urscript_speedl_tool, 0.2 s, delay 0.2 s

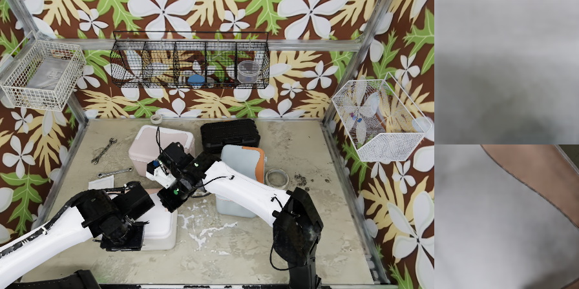R -155 707 336, -54 84 -5, 51 37 77, 0. L -241 737 226, 0 100 1, 100 0 3, 42. Camera 876, 0 78 63, 100 0 0

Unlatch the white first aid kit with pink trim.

speedl(in_tool([-0.001, 0.001, -0.001, 0.00, 0.00, 0.00]), a=5) # right
rq_move(255) # right
speedl(in_tool([-0.002, -0.002, 0.001, 0.00, 0.00, 0.00]), a=5) # left
rq_move(176) # left
